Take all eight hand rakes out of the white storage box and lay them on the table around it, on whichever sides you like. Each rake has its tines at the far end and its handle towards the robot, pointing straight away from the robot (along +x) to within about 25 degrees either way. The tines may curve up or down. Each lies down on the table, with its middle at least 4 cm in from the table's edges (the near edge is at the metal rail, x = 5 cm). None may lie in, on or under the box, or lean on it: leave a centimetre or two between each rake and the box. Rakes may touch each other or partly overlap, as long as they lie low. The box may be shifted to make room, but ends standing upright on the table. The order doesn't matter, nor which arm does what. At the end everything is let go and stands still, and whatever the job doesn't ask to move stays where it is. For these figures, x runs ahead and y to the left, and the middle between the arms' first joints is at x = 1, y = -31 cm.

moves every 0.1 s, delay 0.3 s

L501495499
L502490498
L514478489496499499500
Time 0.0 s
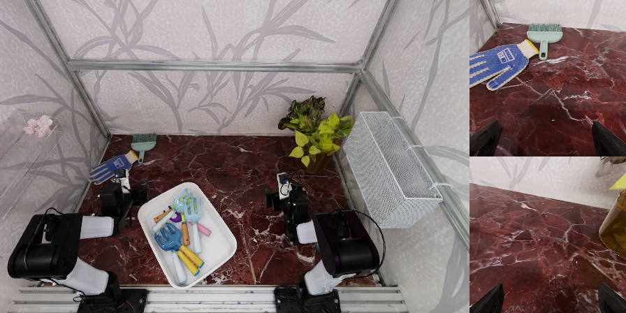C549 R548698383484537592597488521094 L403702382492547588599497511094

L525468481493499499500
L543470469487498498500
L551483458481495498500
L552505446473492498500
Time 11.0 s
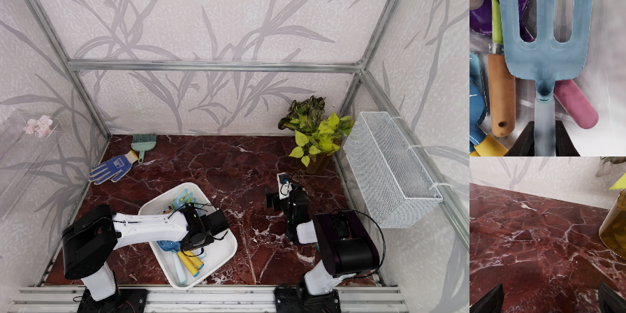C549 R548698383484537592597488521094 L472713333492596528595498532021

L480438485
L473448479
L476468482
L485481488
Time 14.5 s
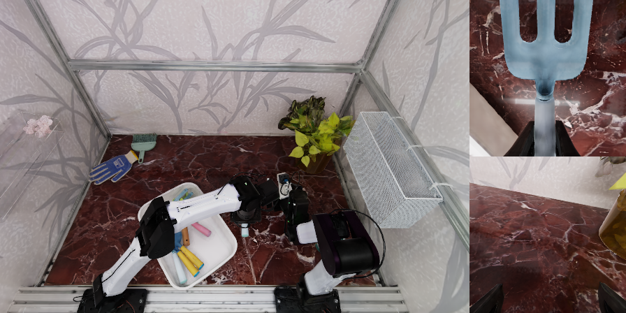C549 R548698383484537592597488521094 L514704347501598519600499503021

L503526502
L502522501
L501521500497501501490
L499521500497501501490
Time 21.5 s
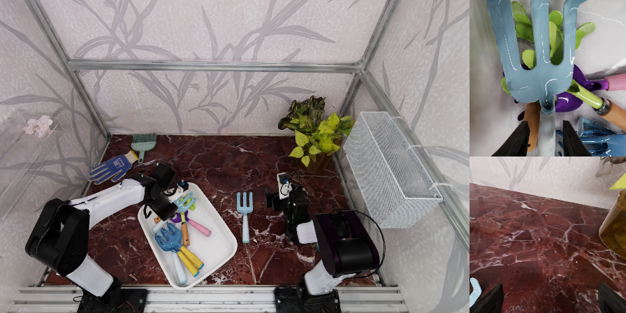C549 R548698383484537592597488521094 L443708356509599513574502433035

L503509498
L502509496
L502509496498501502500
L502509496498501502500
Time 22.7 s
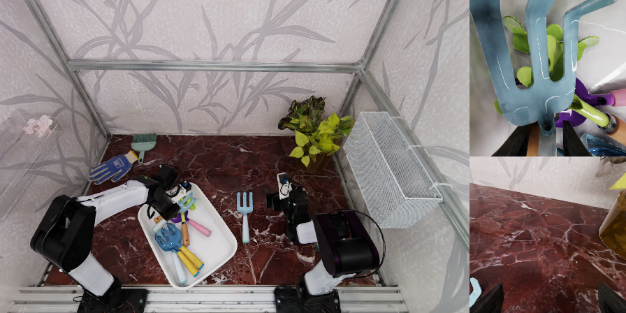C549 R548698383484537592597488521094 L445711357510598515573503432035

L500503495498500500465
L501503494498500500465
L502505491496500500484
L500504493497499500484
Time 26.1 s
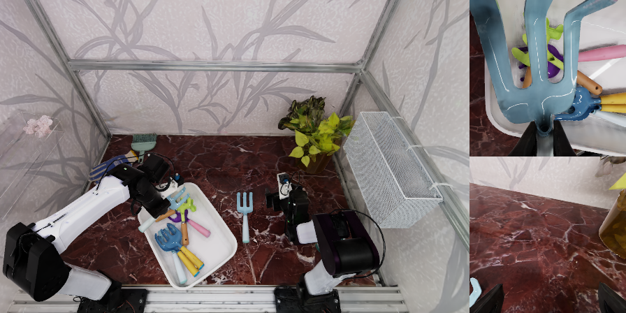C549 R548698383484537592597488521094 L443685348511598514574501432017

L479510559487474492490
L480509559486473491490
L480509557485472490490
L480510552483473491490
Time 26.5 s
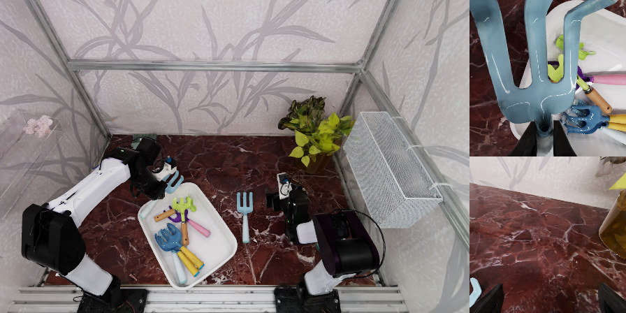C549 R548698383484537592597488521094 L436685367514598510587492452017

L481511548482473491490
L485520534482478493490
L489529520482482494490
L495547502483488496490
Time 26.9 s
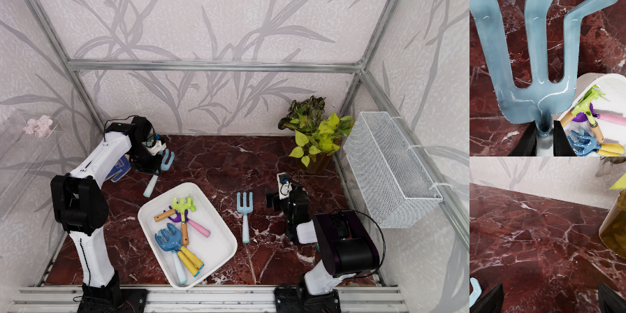C549 R548698383484537592597488521094 L429685391521597508596481479017

L499560495486493497490
L500566493490496499490
L500567498494498499490
L500556504497499499490
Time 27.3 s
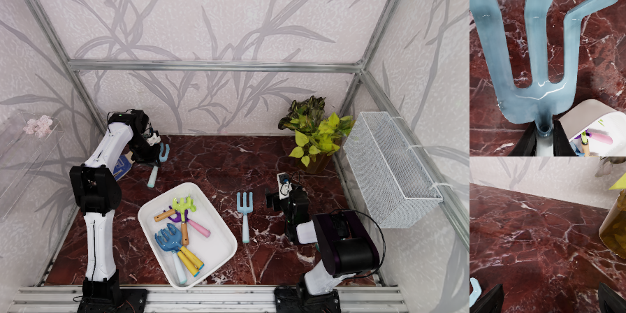C549 R548698383484537592597488521094 L426694397525597500597475496017

L500547506
L500534504
L499526500
L499521497497499500490
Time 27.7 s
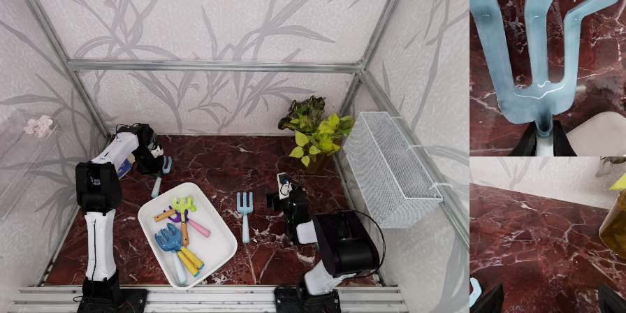C549 R548698383484537592597488521094 L426708397525597496597475499017

L499520495496499500490
L499519493495499500490
L499518493495500500490
L499518493495500500490
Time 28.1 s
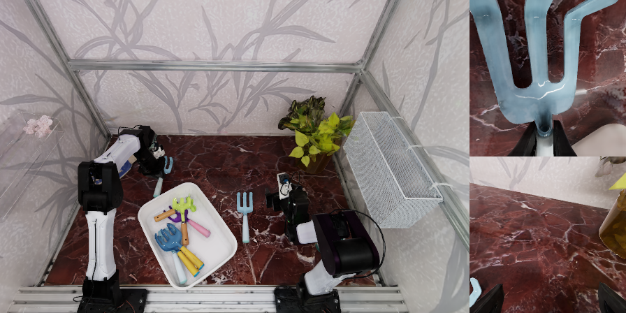C549 R548698383484537592597488521094 L427710398525597499597475498017

L499517493495500500490
L499512495496500500490
L499505498
hold
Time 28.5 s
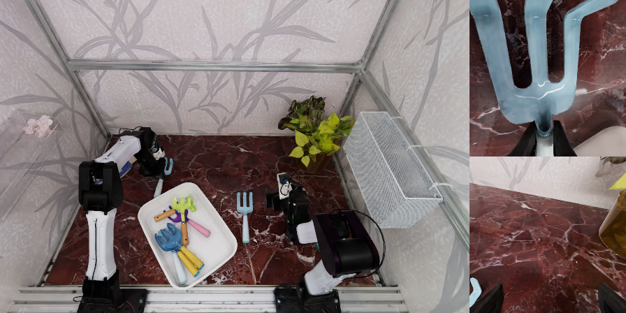C549 R548698383484537592597488521094 L427713397525597496597475499017

hold
L499500500500500500520
L499500500500500500520
L499499500500500500517
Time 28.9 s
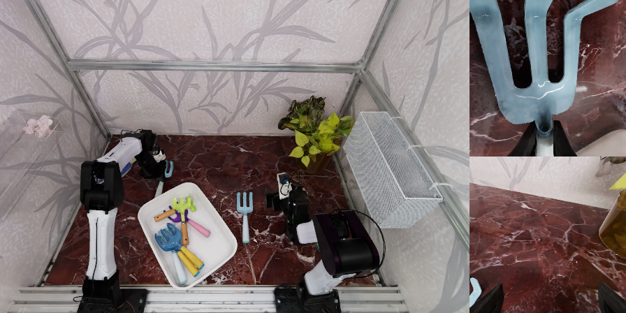C549 R548698383484537592597488521094 L427715397525597494597475500017

hold
hold
hold
hold
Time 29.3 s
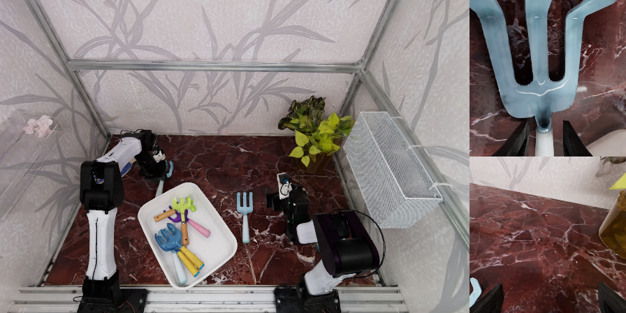C549 R548698383484537592597488521094 L426715397525597494597475500035

hold
L501493501
L501487501
L500467500
L500451498
L503445491500499501500
L506446483
L516461461499496505500
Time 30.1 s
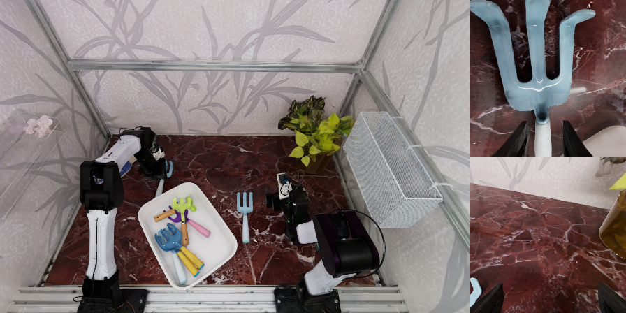C549 R548698383484537592597488521094 L426708399525597497597475499035

L526467448503494508500
L538473436508492512500
L544476441514491513500
L542484447518488514500
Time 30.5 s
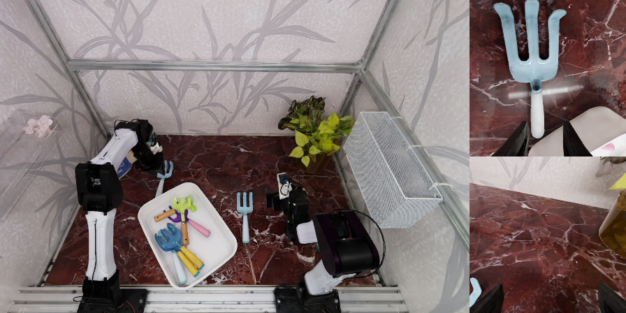C549 R548698383484537592597488521094 L429700389523597492597478503035

L539490449518485514500
L536492450519483514500
L535492450519482513500
L529491457518482511500
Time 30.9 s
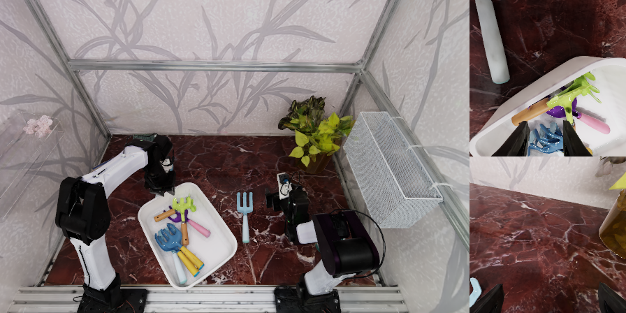C549 R548698383484537592597488521094 L445696364509600499599491504035

L523491463517482509500
L512492478514484506500
L502493488512486505500
L495492498509489503500
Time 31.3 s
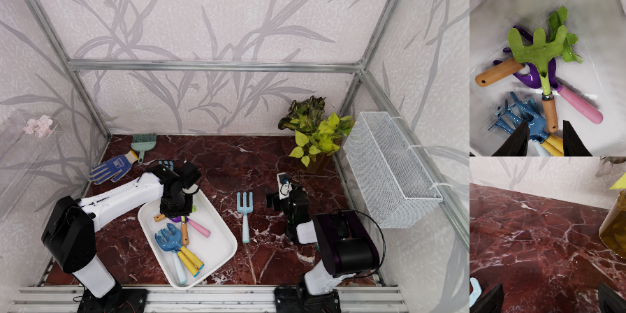C549 R548698383484537592597488521094 L459695346497599512599502510035

L492492501507493502500
L492492501506496502500
L493492501505498502500
L493492500505498502500
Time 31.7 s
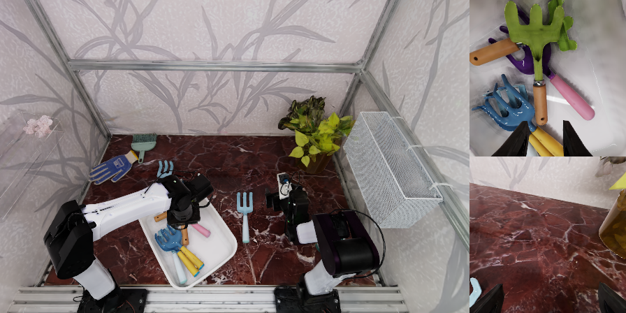C549 R548698383484537592597488521094 L462696343492598517598504521035

L494492500505499501500
L495493500504499501500
L497496500
L498499500
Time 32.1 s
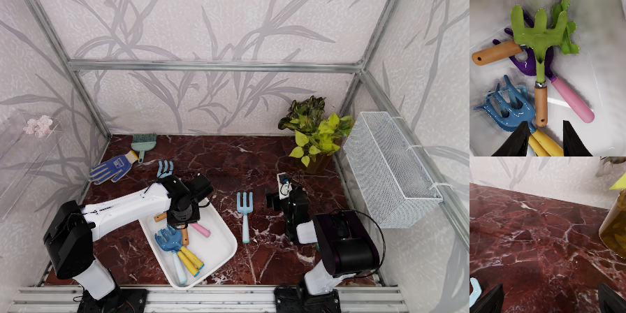C549 R548698383484537592597488521094 L461695343492598519597504523035

hold
hold
hold
hold
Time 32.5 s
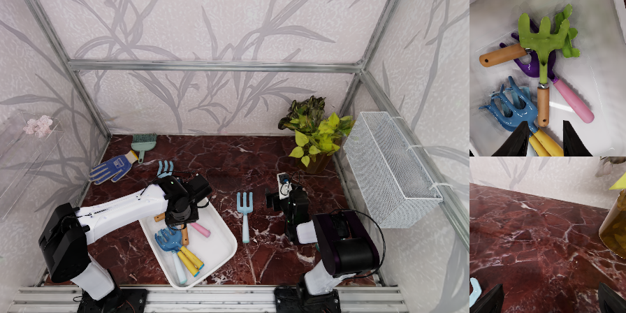C549 R548698383484537592597488521094 L460693343491597522597504523035

L499507499500501500495
L498514499500501500495
L497529500
L499539504
L501543509502501497500
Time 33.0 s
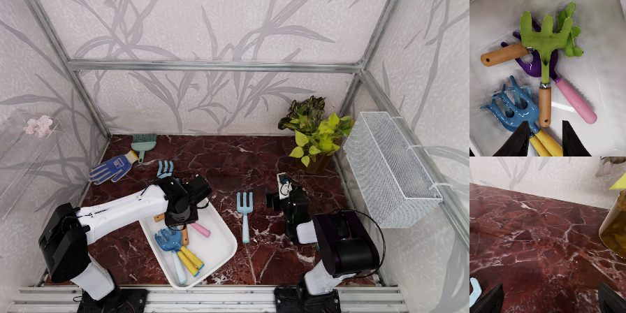C549 R548698383484537592597488521094 L458696342489597520597506523031

L504541514503501497500
L507533518503501496500
L506528517503501497500
L500500500500500500500
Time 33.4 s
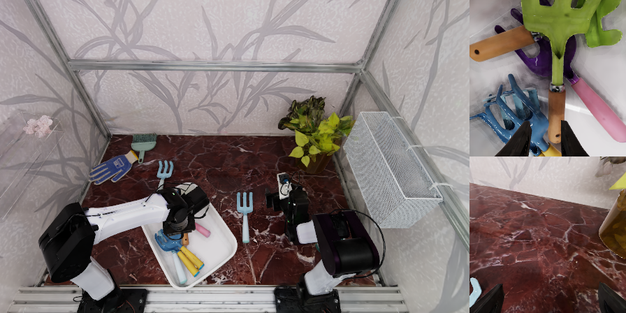C549 R548698383484537592597488521094 L456708340488597519597508523031

L500500500
hold
hold
L501498502
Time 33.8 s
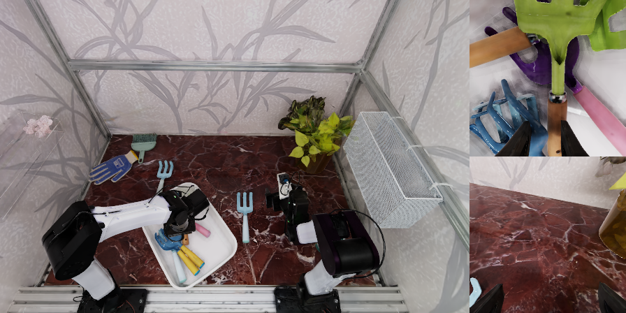C549 R548698383484537592597488521094 L455709341487597520597509522031

L502494502
L505494506497499497500
L509494510496499495500
L512495513496499493500
L511500511495500494500
L508504506495501496500
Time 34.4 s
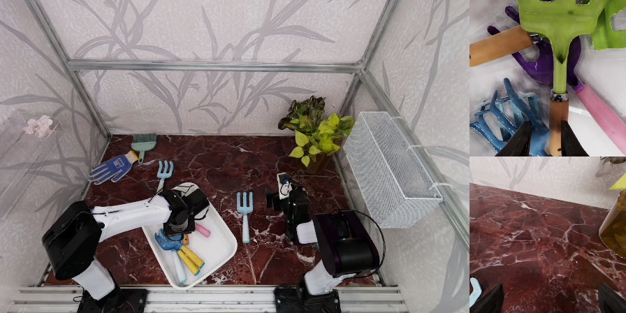C549 R548698383484537592597488521094 L456708342488597519597508523031

L506506504496501498500
L505508504497501498500
L505511505498501498500
L504515506
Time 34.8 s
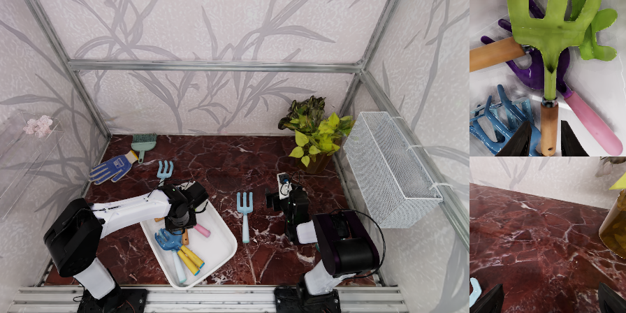C549 R548698383484537592597488521094 L457708344491598517597505524031

L503519506
L502521505
L502521504
L502517504
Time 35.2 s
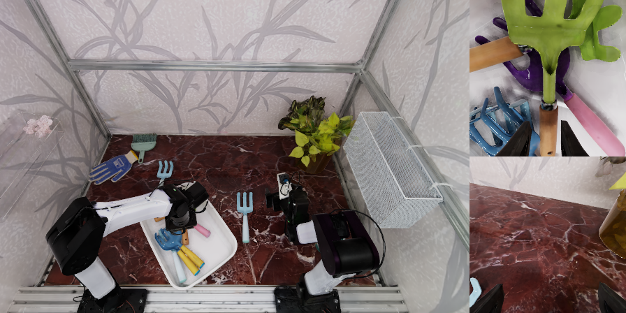C549 R548698383484537592597488521094 L457710344491598516597505524031

L502513503
L502510503
L502509502
L502508501
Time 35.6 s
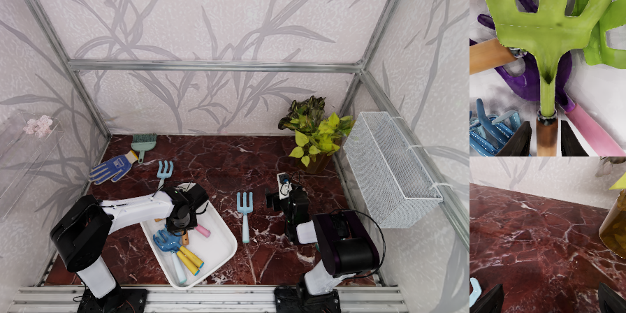C549 R548698383484537592597488521094 L457713345491598516597505524031

L502508501
L501508501
L501507500
L500504500
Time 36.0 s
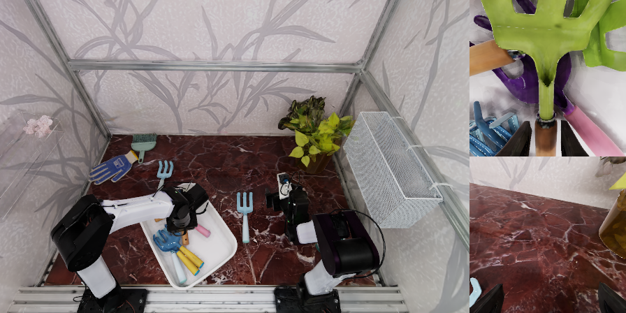C549 R548698383484537592597488521094 L457714345492598516597504524031

L500502499
hold
L499501499
hold
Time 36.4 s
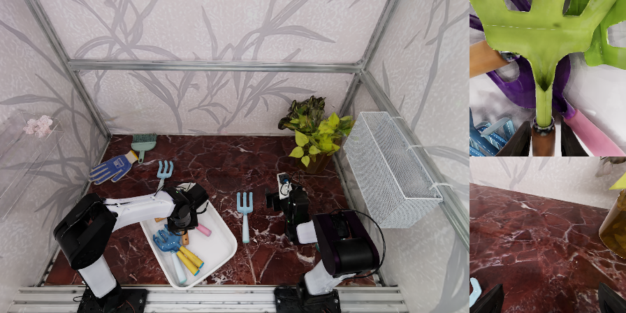C549 R548698383484537592597488521094 L457715346493599515597504523031

L499500499499500501469
L499500499499500501469
L499500500500500500479
L499500500500500500479
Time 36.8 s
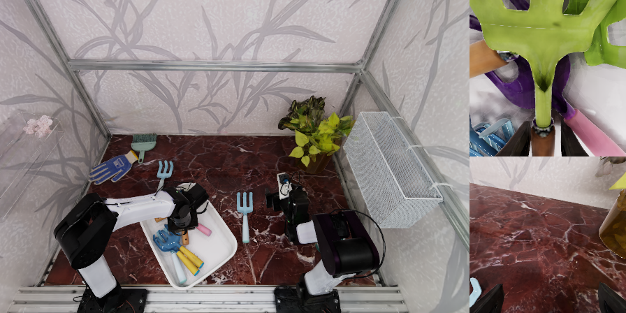C549 R548698383484537592597488521094 L458715346493599515597504523021

L499496500500500500479
L499491500
L499477499
L498462499
L496445495
L493432492503500498490
L486436483503500498490
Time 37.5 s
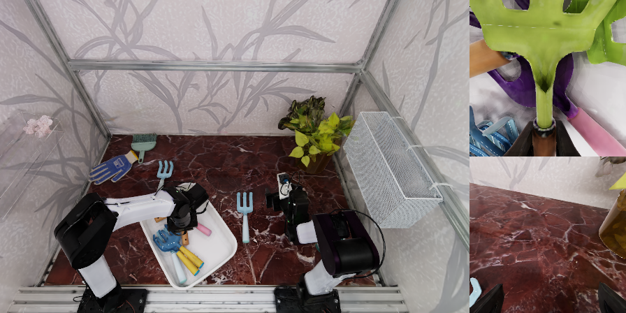C549 R548698383484537592597488521094 L457714345491599512597506523021

L480446475
L483466478
L490480486
L497489494
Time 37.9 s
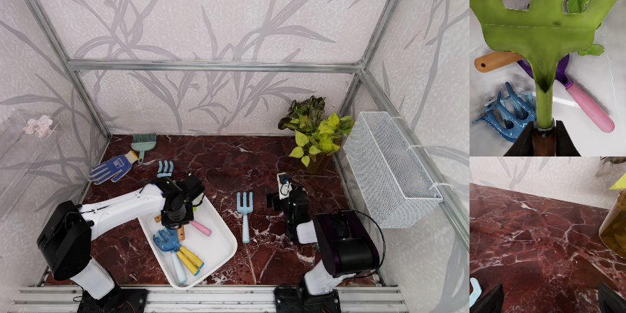C549 R548698383484537592597488521094 L454696342493599515597503523021

L500491498
L502491500
L503491500
L503491501503499498490
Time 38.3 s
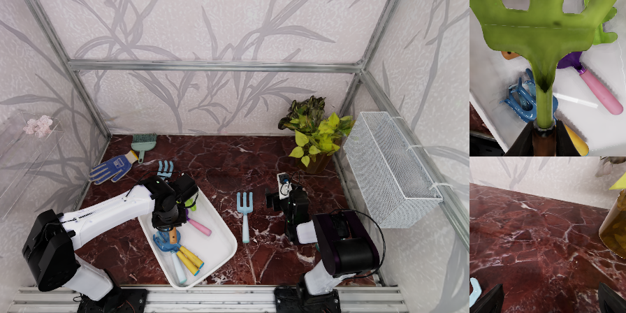C549 R548698383484537592597488521094 L451694339491599513597506523021

L503491502503499498490
L502492503
L501496502
hold
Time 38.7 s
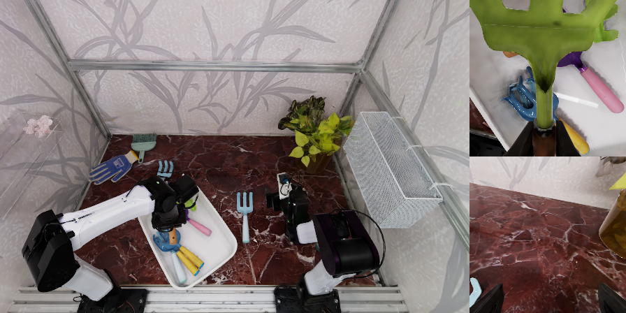C549 R548698383484537592597488521094 L451693338492599513597505523021

hold
hold
L494501499500501500490
L488501497499502500490
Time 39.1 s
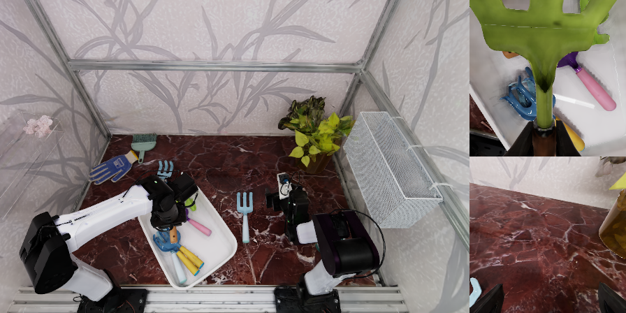C549 R548698383484537592597488521094 L452691339493599515597503524021

L469502490498504498490
L452505484496507497490
L438506478494509496490
L437505477494512495490
L437507474493515494490
L437509472492518494490
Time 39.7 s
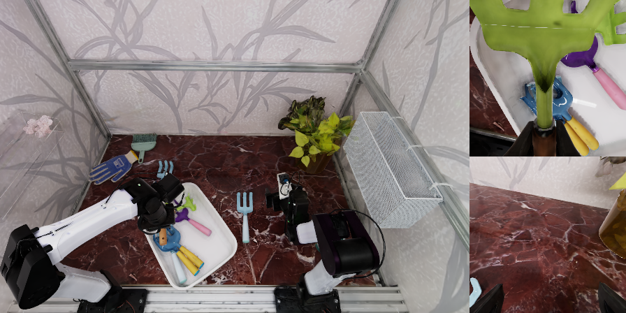C549 R548698383484537592597488521094 L438690335496599515597500524021

L443509472491520494490
L449509473492522493490
L465516478493522493490
L478524483495521493490
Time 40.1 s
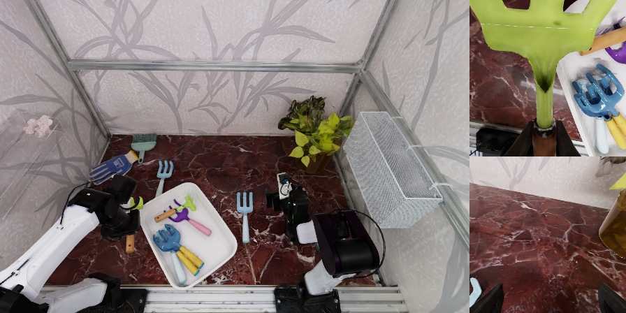C549 R548698383484537592597488521094 L413690328500599511598497522021

L494540490497519494490
L501551498499514495490
L503555505501509496490
L502551511504505496490
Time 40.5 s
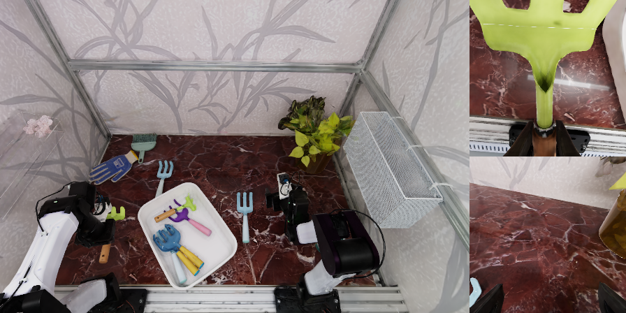C549 R548698383484537592597488521094 L402695321505600503599495510021

L501539515506503497490
L501530515507502497490
L501519514506501498490
L502513510505501497490
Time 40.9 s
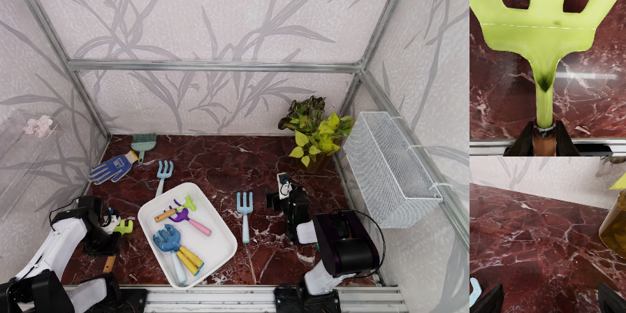C549 R548698383484537592597488521094 L402711319507600498600493504021

L503509507503501497490
L504508504502501497490
L504507501501501496490
L505507500500501496490
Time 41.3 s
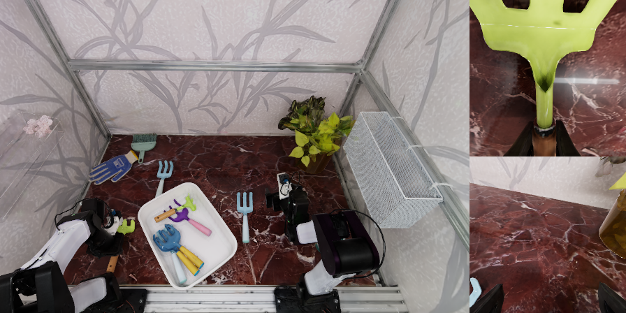C549 R548698383484537592597488521094 L402714322506600503600494503021

L505507499500501496490
L504506500500500497490
L502503500
hold
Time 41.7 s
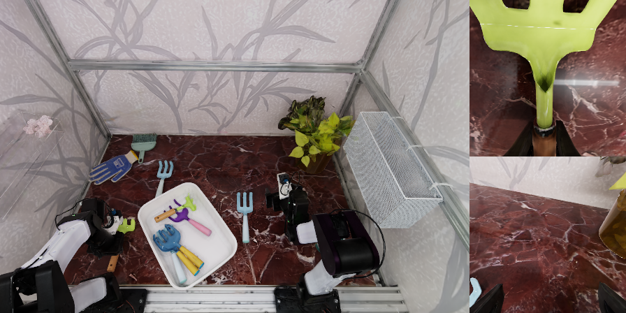C549 R548698383484537592597488521094 L402716322507600503600493502021

hold
hold
hold
hold
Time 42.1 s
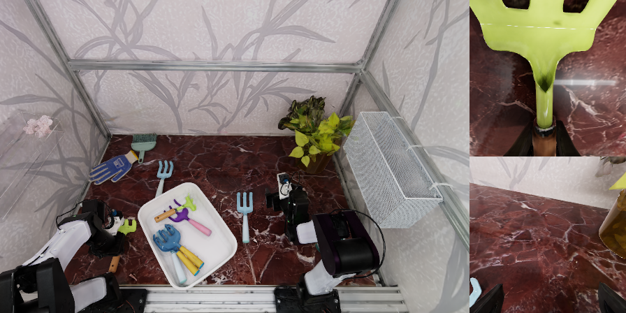C549 R548698383484537592597488521094 L402716322509600504600491503021

L500500499499500500515
L500500499499500500515
L500500499499500500514
hold
hold
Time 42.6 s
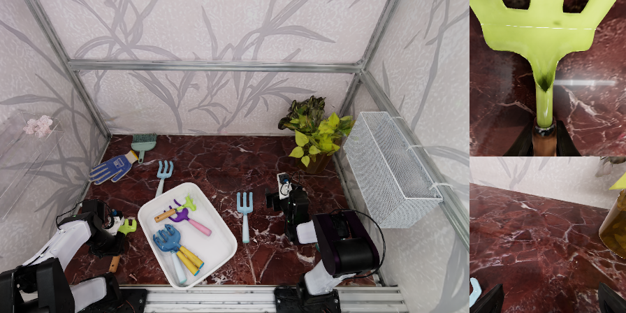C549 R548698383484537592597488521094 L403716322509600504600491503034

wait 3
L500493500
L500487500
L500467501
L501450502502501501500
L508442508503508502500
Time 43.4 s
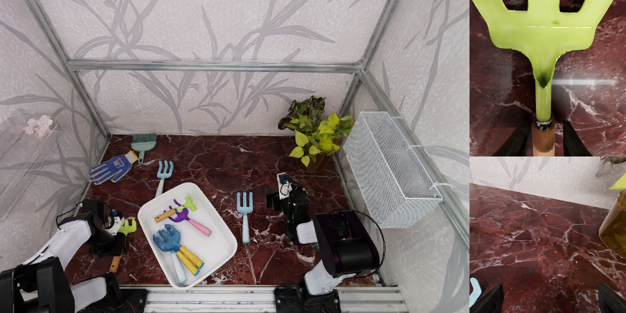C549 R548698383484537592597488521094 L403716322509600503600491503035

L517445509502515503500
L530463514501526505500
L536478521502533508500
L539491529503538511500
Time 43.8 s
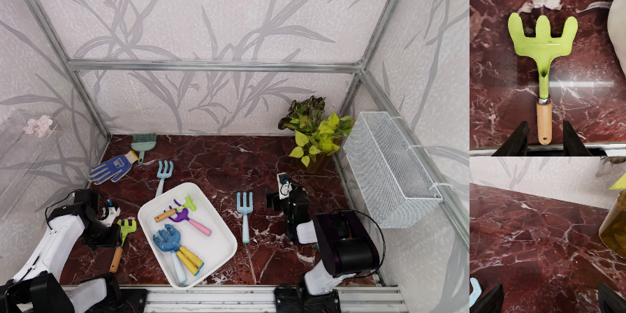C549 R548698383484537592597488521094 L404699327508599508600493495035

L539495537506540513500
L537495545510540514500
L537493550512541514500
L533493548512537512500
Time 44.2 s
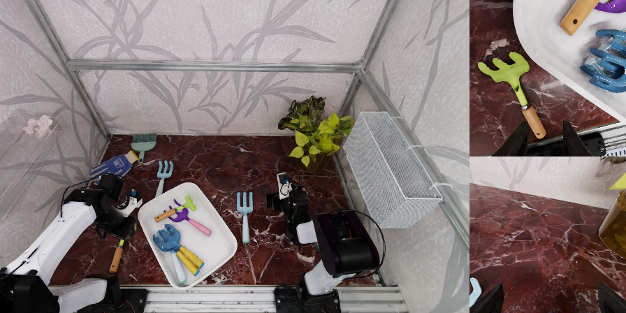C549 R548698383484537592597488521094 L418695333504600505590499456035

L530493544511533511500
L520493533509524509500
L513493524508516506500
L506493516506509504500
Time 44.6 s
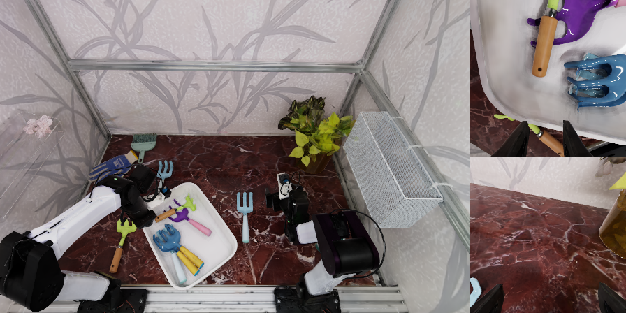C549 R548698383484537592597488521094 L429695344496599511564511424035

L504494512505505502500
L504495510505503501500
L504495509504502500500
L504495508504502500500
